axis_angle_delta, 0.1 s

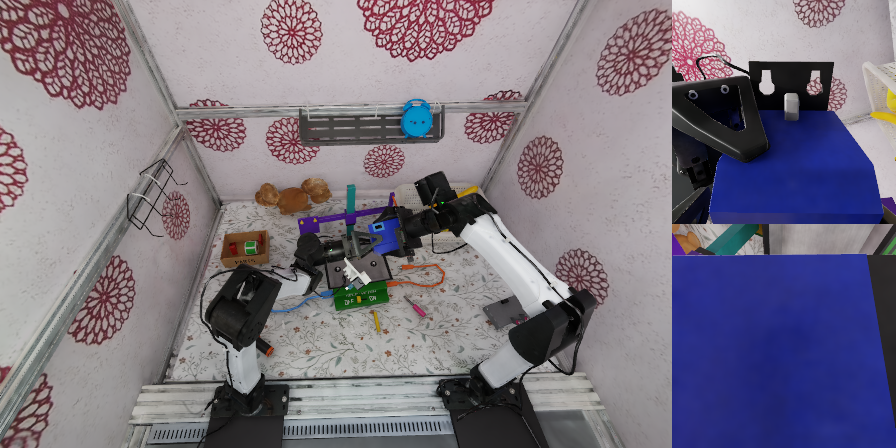R 322 -59 290, 20 70 -69, -88 -19 -44, 83. L 327 -45 267, 12 -98 18, 47 -10 -88, 92. Camera -121 67 881, 64 -1 -77, -3 -100 -2

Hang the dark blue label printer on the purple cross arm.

right gripper: 7.8
left position: 0.7 -0.3 -0.3; rotation: 0.20 -0.70 0.68 0.6; gripper: 9.2
